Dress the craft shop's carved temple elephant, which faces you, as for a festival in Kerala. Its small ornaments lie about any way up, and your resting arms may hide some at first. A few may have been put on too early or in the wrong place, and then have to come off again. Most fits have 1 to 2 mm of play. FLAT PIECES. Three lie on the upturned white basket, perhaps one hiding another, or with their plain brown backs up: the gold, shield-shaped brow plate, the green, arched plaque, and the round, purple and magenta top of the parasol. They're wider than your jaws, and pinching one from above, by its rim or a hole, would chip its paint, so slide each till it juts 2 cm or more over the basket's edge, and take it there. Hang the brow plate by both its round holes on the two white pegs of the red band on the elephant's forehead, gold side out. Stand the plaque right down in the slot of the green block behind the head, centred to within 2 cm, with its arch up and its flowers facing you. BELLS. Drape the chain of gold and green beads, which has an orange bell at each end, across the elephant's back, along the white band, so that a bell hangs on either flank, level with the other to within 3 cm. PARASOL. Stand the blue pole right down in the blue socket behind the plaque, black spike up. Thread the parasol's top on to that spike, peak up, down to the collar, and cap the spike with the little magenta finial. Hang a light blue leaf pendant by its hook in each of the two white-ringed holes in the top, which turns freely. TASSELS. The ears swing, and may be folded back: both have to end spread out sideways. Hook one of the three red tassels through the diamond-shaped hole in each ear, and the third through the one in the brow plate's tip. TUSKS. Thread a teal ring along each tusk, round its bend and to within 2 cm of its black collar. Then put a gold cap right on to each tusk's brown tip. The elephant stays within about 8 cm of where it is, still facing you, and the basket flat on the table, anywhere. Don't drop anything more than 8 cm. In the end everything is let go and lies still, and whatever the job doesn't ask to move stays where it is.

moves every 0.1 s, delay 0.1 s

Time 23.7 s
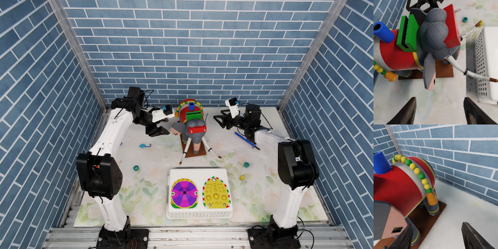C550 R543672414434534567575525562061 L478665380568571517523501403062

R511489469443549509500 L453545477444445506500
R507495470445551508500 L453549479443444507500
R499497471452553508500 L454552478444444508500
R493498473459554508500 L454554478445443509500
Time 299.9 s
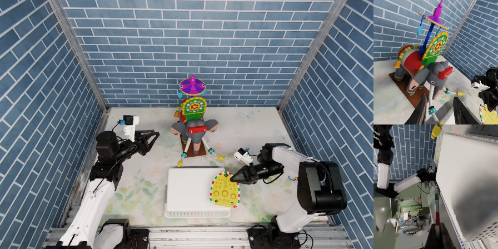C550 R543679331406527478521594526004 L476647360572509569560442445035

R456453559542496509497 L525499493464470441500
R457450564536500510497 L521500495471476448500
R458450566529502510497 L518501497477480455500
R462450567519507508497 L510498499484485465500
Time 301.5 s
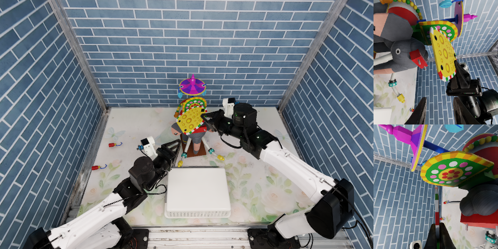C550 R516641378436525572540592504004 L495649352557500582509401494035

R509494482511556548497
R508498479511547545497
R507500478510540542497
R506497483508531535497
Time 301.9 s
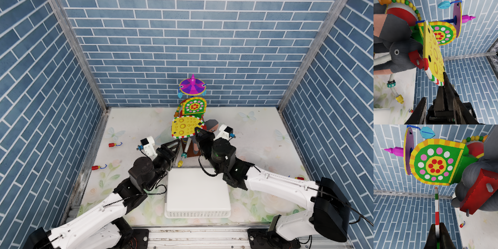C550 R511650368465507593515599499004 L495649352557500582509401493035

R505496485507524529497
R503495490506516522497
R500498492504510516497
R501498496503507511497
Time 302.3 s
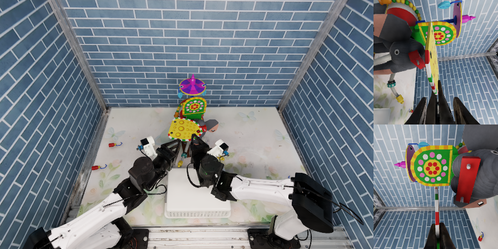C550 R509652363479498598499600502004 L495649352557500582509401493035

R501497498503504509497
R502496499502503508497
R501497499502503507497
R501498499502503506497
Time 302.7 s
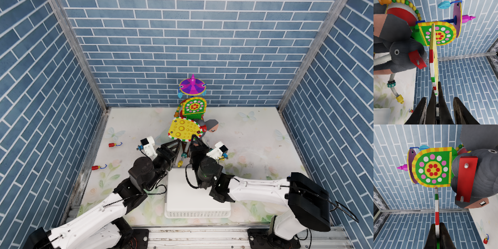C550 R510652363481497598496600503004 L495649352557500582509401493035

R500498499502502506497
R500498499502502505497
R500497499501501504497
R500497499501501503497
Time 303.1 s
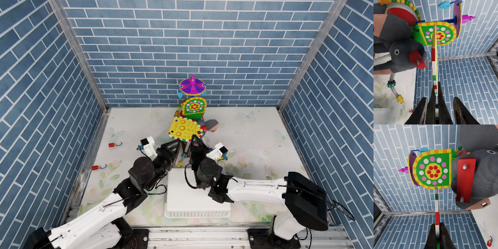C550 R510652363484495599493600504004 L495649352557500582509401493035

R500498499
hold
hold
hold
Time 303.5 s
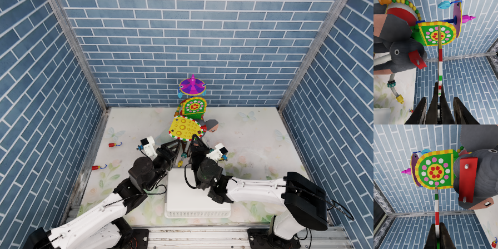C550 R510651363485494599490599505004 L495649352557500582509401493035

hold
L503492506502501499500
L506483512504502497500
L510482516504502497500
L511477518505502495500
L512475517506502495500
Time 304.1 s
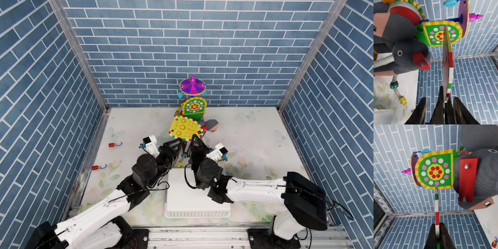C550 R510651363485494599490599505004 L497651356558502582510401495035

L512477517505501495500
L509479515504501496500
L507480513504500496500
L504487507503500497500
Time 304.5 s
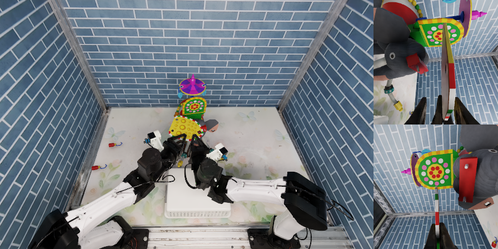C550 R510651363485494599490599505004 L500650360559502581510401495035

L504494503502499498500
L502494501502499498500
L502493501502500498500
L501493502502500498500
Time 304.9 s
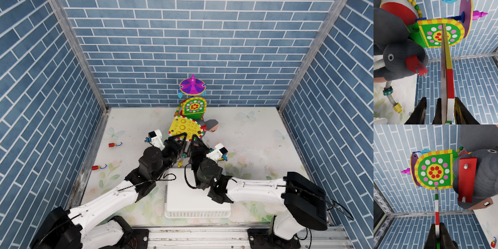C550 R510651363485494599491599505004 L501651361558502581510401495035

L501493502502500498500
L501493501502500498500
L501493501502500498500
L501494501502500498500
L501495501
L501496501
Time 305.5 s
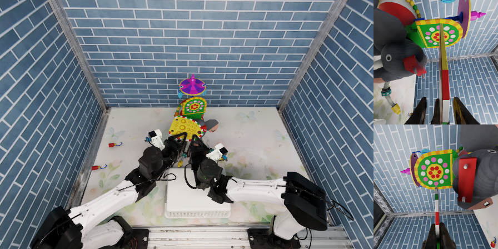C550 R510651363485494599491599505004 L501650361558501581509401494035

L500496500
L500497500
L500498500
L500498500
L500498500
L500498500
L500498500
L500498500
L500498500
L500498500
L500499500500499500465
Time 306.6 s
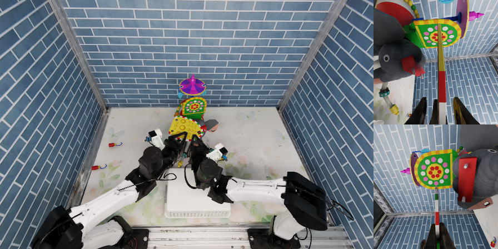C550 R510651363484494599491599505004 L501649361558500581509401494035

L500499500500500500465
L500500500500500500485
hold
hold
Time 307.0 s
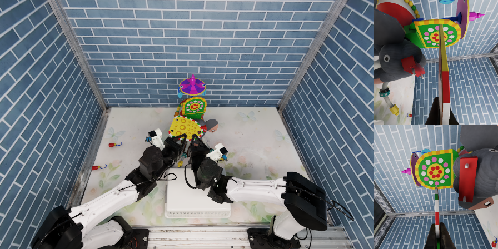C550 R510651363484494599490599505004 L501649361558500581509401494004

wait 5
R500501500500500499526
R500501500500500499526
R500501500500500499519
hold
R505497488
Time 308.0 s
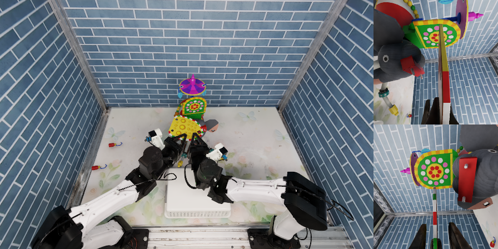C550 R510651363484494599492600505028 L501649361558500581508401494004

R510493476501501500500
R508494467503495494500
R507490466505490491500
R513492481508483480500
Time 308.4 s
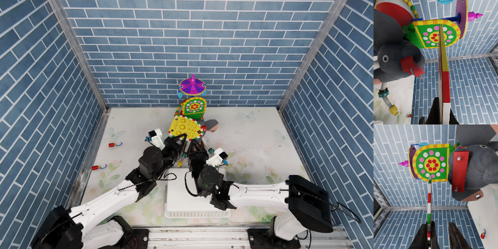C550 R510653354477496597500600505028 L501649361558500581508401494004

R517496493510477470500
R525499496515471459500
R529501494519466452500
R532501488524462448500 L505501493504508511497
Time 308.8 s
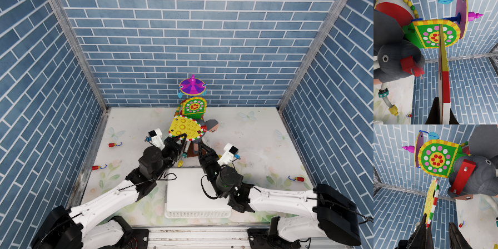C550 R520652354456498590530594518028 L501649361558500581508401494004

R533502484528460447500 L511502485508516523497
R537495484535462448500 L517509480514525535497
R538488484540462450500 L519516479517531543497
R541491491540464455500 L519526480521534547497
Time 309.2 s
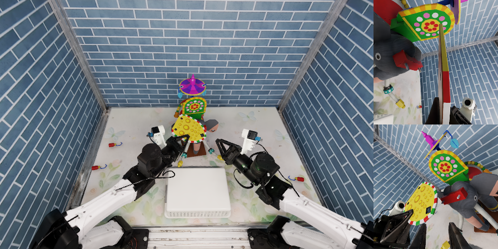C550 R538648356434503575561560552028 L505647358571505571528406479004

R543489496541465460500 L519533480524537549497
R539488499537469469500 L517539483528540546497
R534490501532472476500 L514542484530543543497
R523490499525477485500 L509543486532546534497
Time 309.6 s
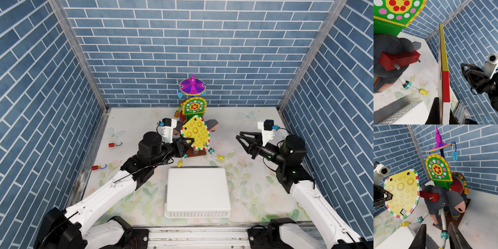C550 R556647363421510561562519576028 L509653355585523548550434444004

R519489501521482490500 L507541487532549527497
R514489501515489494500 L502540491528547516497
R512488504511494496500 L499537493523544507497
R506487502508497498500 L496534498514534501497
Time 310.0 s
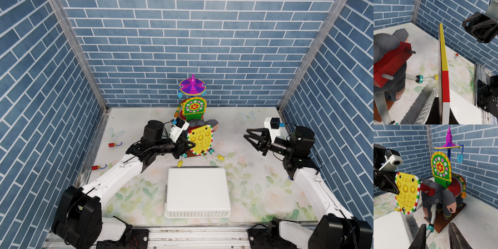C550 R562647365415509552552504585028 L510664358592533520532463413004

R504489500506498499500 L495530503508525498497
R502490499504499500500 L496522508502515498497
R502490500504500500500 L495517513499508499497
R503491500503501500500 L496511512497504499497
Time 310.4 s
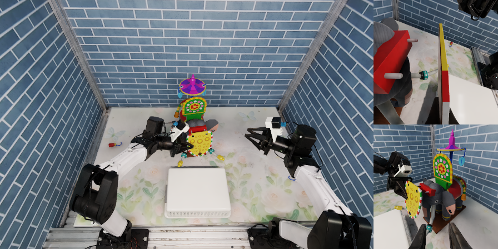C550 R562647365414508550550502586028 L509672363594532507517469406004

R503491501503501500500 L496509508497503499497
R503491501503501500500 L497509501496503499497
R501492500 L497508497496503500497
R501494500 L498506496496503500497
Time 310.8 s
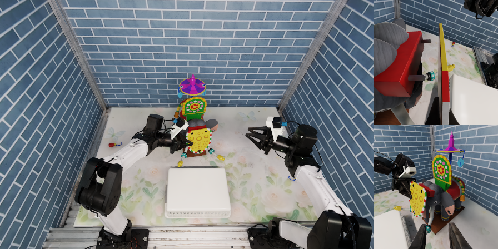C550 R563645365414507551551500586028 L508673366595532507517470406004

R500497499 L498506496496503500497
R500498499 L497507495495502500497
L497509494494502500497
L497508495495502500497
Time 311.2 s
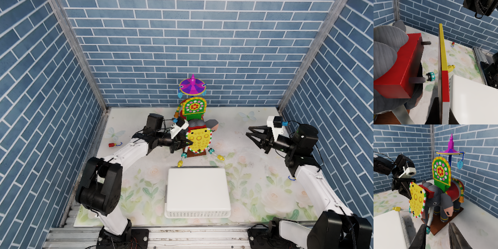C550 R563645365414507551551500586028 L508673367595532506516470406004

L498506496496502500497
L499504497
L500501498
hold
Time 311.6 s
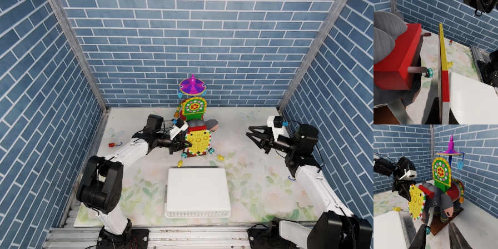C550 R563644365414507551551499586028 L508675365595532503514466407004

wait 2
L501499503
L502500506
L502499508
L503499509
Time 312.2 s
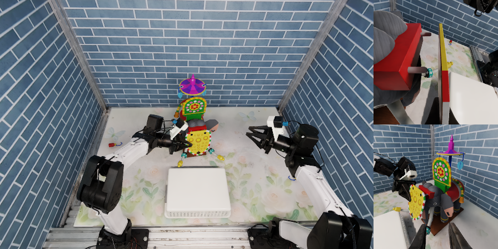C550 R563644365414507551551499586028 L508675366595532503514466407004

L502499506
L501499504
L500499502
L500499502
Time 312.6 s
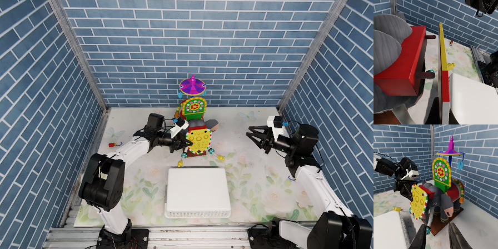C550 R563644365414507551551499586028 L508675367595532503514466407004

L500499502
L500499502
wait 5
L500503501498500499497
L499506502497499498497
L499503504499499498497
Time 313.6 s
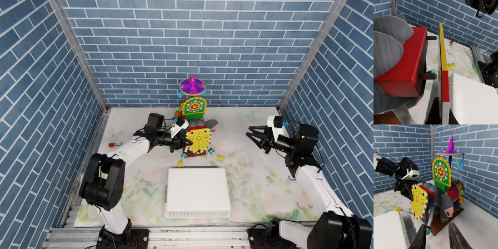C550 R563644365414507551551499586028 L508675368595532503514466407004

L500499505501500498497
L500500504
L500502506
L499502508
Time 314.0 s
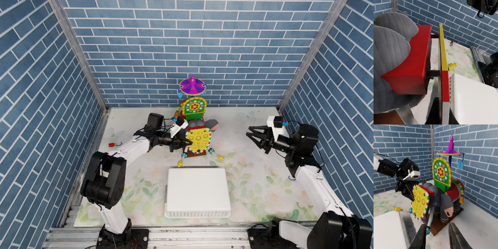C550 R563644365414507551551499586028 L508676369595531502514465407004

L498502510501499500497
L499501508
L499501504
L500500502
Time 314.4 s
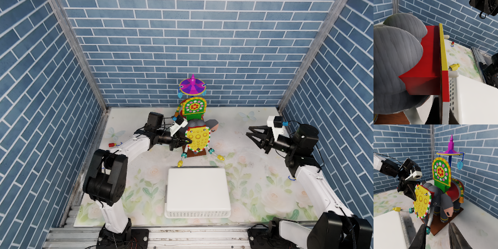C550 R563644365414507551551499586028 L508676371595530503514465407004

hold
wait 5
R509513500486508504512 L500500502501500501532
R518526500473517509512 L500500502501500501532
R529539497460527514506 L499501501500500501523
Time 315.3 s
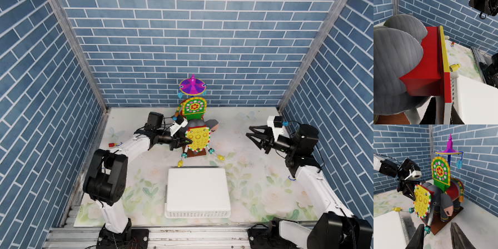C550 R564646365417509555556507583039 L508676370596529501512464407033

R536547495452532517500 L499502504
R542550493449536519500 L494502498
R545552491447539521500 L490501491500499502500
R546549489449540522500 L483495490501500502500
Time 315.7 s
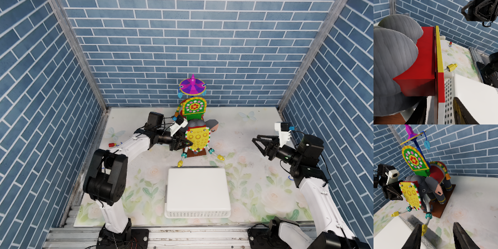C550 R577658363436525573574547548039 L508676371595530501512465407035

R547544489452541522500 L477488490501500501500
R548547488452543522500 L468486488502500502500
R548548488452544522500 L463484487503499504500
R549546487455545521500 L451502491505494513500
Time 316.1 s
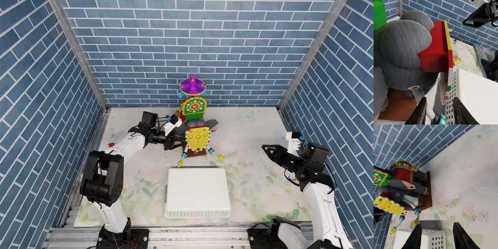C550 R591672359461550577569571489039 L498675372594534506518468407035

R550546486456545520500 L442520495506488521500
R550544484457546517500 L433527500507486528500
R550541483458547515500 L427528503508486532500
R551540482459548511500 L425533503504490533500
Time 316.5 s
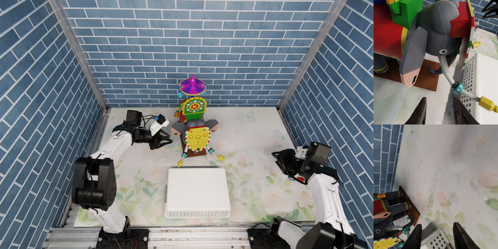C550 R606686355480577561538564433039 L477680377581553525538484409035

R552541480459549509500 L424536502500493534500
R552541480460547506500 L426534501497497534500
R552540479461546503500 L427537499494500534500
R545535483466539501500 L427539496490504533500
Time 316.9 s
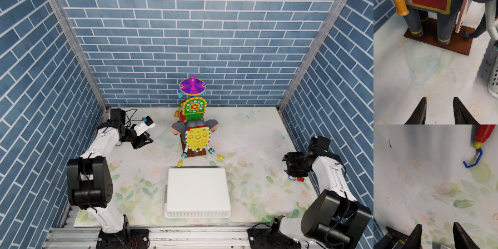C550 R621699350494595531496531405039 L452688383556575535549504413035

R538531485470532500500 L427537495487506532500
R528524489477524499500 L428534494484509531500
R522519491482518499500 L429533491482511530500
R515513493487512500500 L431531489479514527500
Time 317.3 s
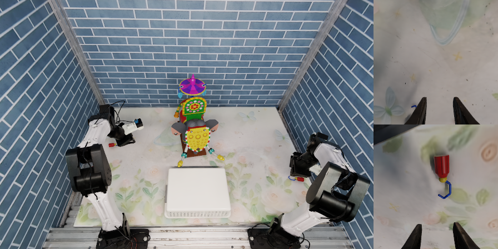C550 R631707349499600509471508405039 L427697389529592528543514411035

R511510495490508501500 L432531488476516525500
R506506495493505501500 L441528490476515520500
R503504495494503501500 L451525489477515516500
R501503494495502501500 L467520487480512510500
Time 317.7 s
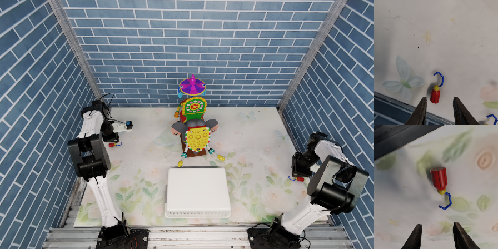C550 R633709349499600504466503406039 L405705395506599513529511405035

R501503494496502500500 L477515487483510506500
R501504495496502500500 L488512488487506502500
R501504495496501501500 L494510490490503500500
R500504495496501501500 L501508487491502498500
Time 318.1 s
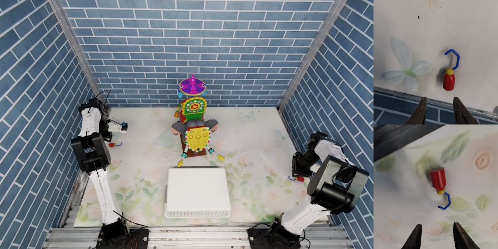C550 R634709348499600503465502406039 L396708398498600507521507403035

R500503496497501501500 L505507485491501497500
R501500498 L508506483492500496500
L508506484492500496500
L509506484492500496500
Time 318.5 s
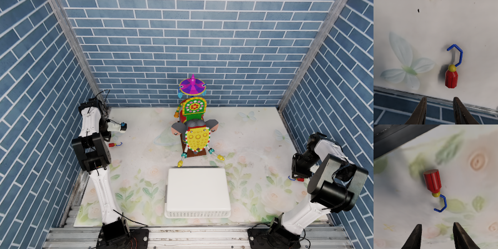C550 R634710347499600500464499407039 L395708398497600506520506402035

L508506484493500496500
L508506487494500496500
L506505490495500497500
L505504493497500497500
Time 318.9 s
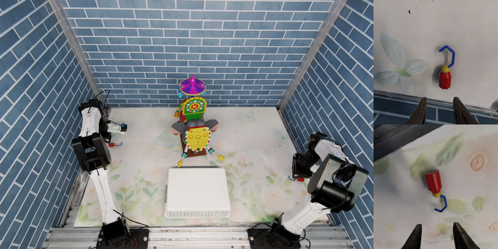C550 R634710347499600500464499407039 L396709395498600501520501402035

L504504496498500498500
L503503499
L502501500
hold
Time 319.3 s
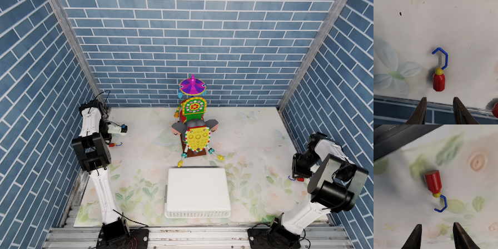C550 R634710347499600500464499407039 L397709394500600499520499402035

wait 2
L500499502
L500499502
R503501503501487499500
R507503506502474498500
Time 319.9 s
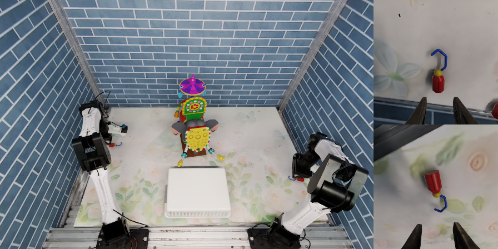C550 R634710347499600500465499406039 L397710394500600499520499402035

R509504507502467498500
R509504507502465498500
R509503507502466498500
R508503507502466498500
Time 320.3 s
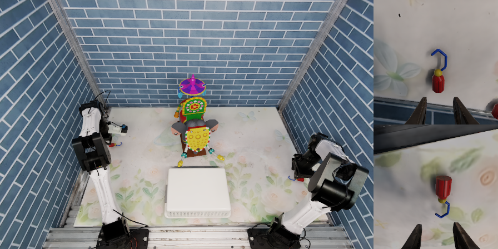C550 R636711348499600499494499400039 L397710394500600499520499402035

R508503507502467498500
R508503507502467498500
R508503508502467498500
R509503508502467498500
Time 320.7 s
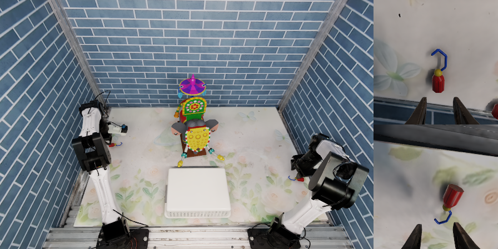C550 R638713349499600499523499403039 L397710394500600499520499402035

R508504508502467499500
R508504507502467499500
R508504507502467499500
R507503508502467499500
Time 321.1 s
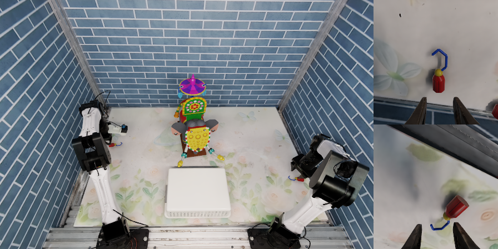C550 R639714349499600498550499413039 L397710394500600499520499402035

R507503508502467499500
R507503508503467499500
R508503508503468498500
R508503508503469498500
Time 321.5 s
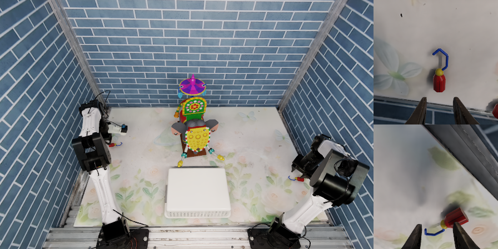C550 R641715350499600498573499431039 L397710394500600499520499402035

R505507506502475499500
R503510504501481500500
R500513502501488501500
R499517501501493501500
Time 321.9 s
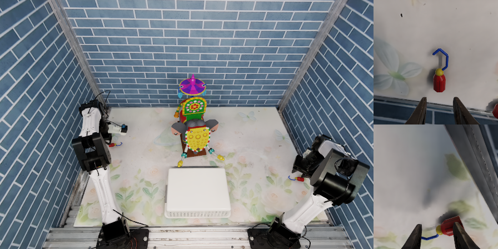C550 R642716351500600498584499446039 L397710394500600499520499402035

R498520500500496502500
R497523498499498502500
R497518496498499502500
R499506499500501500500
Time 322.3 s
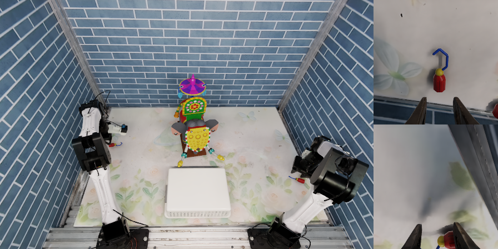C550 R642721351499600497585499448039 L397710394500600499520499402035

R501498502
R501498503
R500498503
R500498503
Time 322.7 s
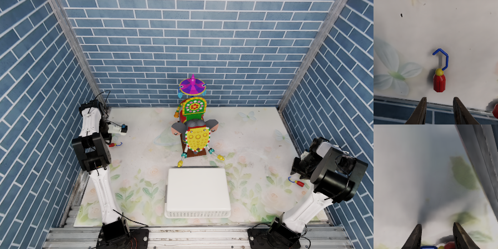C550 R642721351500600497585499447039 L397710394500600499520499402035

R500498503
R500498503
R500498503
R499498501
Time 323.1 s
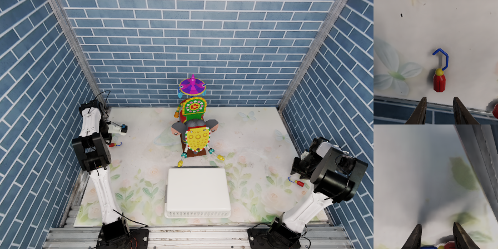C550 R643721351500600497585499447039 L397710394500600499520499402035

R499498500
R498498500
R499498500
R499498500
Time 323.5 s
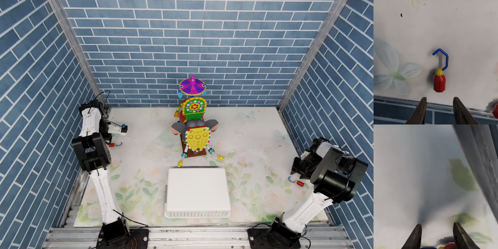C550 R643721351500600498585499447039 L397710394500600499520499402035

R499498500
hold
R499500500500499501472
R499500500500499501472
